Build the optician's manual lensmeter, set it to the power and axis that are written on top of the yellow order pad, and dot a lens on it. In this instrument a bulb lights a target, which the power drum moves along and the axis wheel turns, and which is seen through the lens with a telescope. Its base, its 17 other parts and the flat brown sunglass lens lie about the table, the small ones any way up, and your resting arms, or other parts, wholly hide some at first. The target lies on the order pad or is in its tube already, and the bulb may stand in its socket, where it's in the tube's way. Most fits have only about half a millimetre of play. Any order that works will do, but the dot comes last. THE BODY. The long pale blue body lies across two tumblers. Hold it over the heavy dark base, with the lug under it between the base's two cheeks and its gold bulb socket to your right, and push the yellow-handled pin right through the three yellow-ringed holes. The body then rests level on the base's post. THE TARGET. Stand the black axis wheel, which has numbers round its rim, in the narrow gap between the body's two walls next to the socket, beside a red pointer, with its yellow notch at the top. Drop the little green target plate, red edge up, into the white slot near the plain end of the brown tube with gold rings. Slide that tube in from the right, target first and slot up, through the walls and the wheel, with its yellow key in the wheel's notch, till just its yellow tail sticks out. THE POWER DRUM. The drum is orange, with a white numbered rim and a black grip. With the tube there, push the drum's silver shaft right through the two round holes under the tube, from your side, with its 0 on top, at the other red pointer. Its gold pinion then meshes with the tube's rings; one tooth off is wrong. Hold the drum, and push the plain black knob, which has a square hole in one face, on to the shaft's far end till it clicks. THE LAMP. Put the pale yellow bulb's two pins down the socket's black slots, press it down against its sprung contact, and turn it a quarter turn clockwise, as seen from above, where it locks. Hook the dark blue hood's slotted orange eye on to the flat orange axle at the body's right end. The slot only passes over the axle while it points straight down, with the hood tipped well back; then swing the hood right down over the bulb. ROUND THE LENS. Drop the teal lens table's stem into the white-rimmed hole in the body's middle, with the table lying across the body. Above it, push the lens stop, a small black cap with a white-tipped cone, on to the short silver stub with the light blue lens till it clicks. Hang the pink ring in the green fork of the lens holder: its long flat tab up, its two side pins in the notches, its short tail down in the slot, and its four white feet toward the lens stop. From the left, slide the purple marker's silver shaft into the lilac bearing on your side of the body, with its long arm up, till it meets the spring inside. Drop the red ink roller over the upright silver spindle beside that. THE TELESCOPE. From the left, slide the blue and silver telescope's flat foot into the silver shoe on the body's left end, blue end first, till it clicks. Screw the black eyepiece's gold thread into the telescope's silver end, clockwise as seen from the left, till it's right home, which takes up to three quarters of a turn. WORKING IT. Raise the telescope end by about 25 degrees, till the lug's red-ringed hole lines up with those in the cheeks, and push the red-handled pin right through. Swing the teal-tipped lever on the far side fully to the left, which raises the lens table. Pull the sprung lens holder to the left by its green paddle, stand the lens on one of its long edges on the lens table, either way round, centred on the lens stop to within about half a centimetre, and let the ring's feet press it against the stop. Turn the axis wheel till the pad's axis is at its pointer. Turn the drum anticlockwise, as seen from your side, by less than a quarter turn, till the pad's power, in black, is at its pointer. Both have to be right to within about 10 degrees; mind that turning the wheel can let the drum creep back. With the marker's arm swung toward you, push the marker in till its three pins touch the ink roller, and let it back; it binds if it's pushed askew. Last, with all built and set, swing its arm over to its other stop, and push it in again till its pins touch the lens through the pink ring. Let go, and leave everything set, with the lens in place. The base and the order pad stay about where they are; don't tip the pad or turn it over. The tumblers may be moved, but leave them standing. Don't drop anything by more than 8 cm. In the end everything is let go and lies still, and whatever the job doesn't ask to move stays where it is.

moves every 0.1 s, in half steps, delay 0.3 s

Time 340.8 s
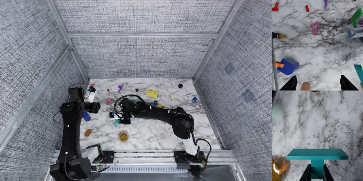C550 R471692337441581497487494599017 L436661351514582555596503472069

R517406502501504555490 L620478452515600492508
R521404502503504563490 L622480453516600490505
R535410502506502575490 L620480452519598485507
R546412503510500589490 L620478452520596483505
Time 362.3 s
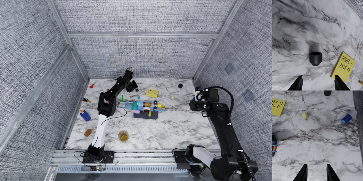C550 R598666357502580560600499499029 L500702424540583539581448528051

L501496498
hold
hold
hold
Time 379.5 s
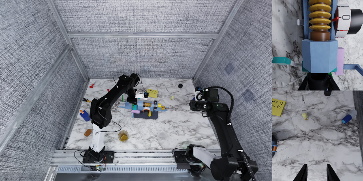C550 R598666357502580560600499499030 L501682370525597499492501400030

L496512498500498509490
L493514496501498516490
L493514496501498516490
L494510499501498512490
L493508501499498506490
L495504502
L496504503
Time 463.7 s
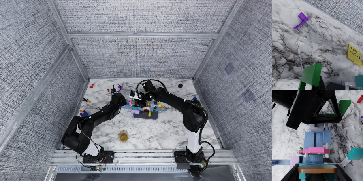C550 R498684371430571507508498600055 L475689385517558580588454515000

L542468511510512489500
L538468509512510490500
L529468509511508492500
L525468508511508492500
L520468510511506492500
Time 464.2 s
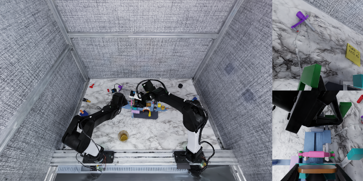C550 R498684371430571507508498600055 L477689385518558580587454514000

L514470512510504494500
L512470511510502494500
L510472512510502494500
L506474510509500496500
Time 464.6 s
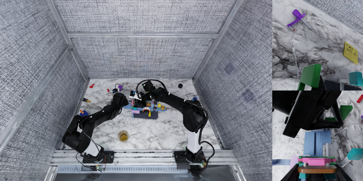C550 R498684370430572507508498600055 L479688385520557579587453512000

L506474510509500496500
L504476509509500496500
L503480508508500497500
L502484505505500498500
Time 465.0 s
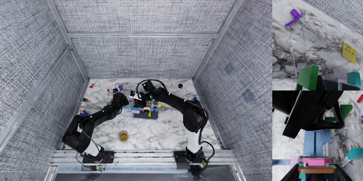C550 R498684370431572507508498600055 L480688385522557579587451511000

L498488504
L498490504
L496492503
L497492501
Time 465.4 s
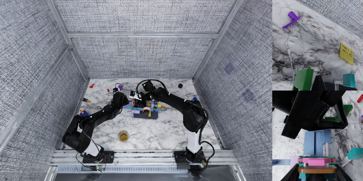C550 R498684370431572507508498600055 L481686386523555580586450509000

L497492501
L499492502
L497492501
L499492502
L499494502
hold
L497508496
L497510496
L497510496
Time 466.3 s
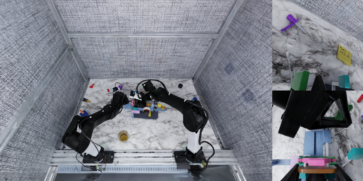C550 R498684370431572507508498600055 L481684387524553582586449508000

R500502500500500500515 L497510496
R500502500500500500516 L498510495
R499500502500500500512 L498510495
R487480516511500506500 L498510495
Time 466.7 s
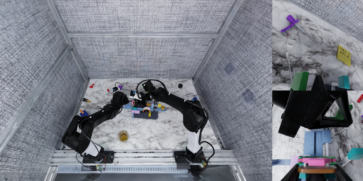C550 R498684370431572507508498600056 L481684387523552582586449508000

R482474522511500508500 L497510496
R483476523511500508500 L497510496
R485476524511502508500 L497510496
R485478519511500508500 L500510496
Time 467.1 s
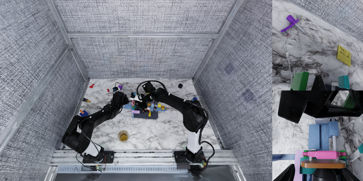C550 R500688367434575503508503600069 L481684387523552582586449508000

R488482514510500507500 L500510496
R492486511506500505500 L498508495
R495490506 L497508496
R497494501 L497508496
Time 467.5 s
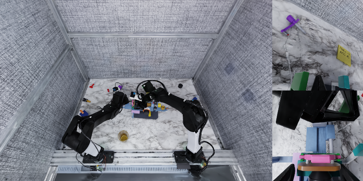C550 R499686369432573505508500600069 L481684387523552582586449508000

L499504497
hold
hold
hold
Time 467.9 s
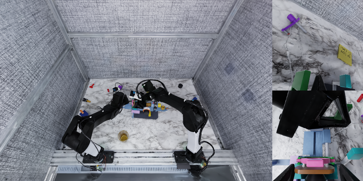C550 R498684371431572507508498600069 L481685386523553581586450508000

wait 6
R516486495 L498490490
R531472493 L496482478
R555450490501502498500 L492472473
R575426490501506498500 L491468475501500503500
R598410495507522495500 L485468481499502506500
